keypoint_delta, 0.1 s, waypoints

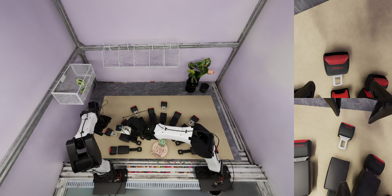R -156 798 331, -68 70 22, 12 -19 97, 0. L -306 827 384, 5 99 16, 37 -16 92, 75. Camera 912, -2 79 61, 100 2 0

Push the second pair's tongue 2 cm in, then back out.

R499501500492516426511487574 L501500499499500505496501497
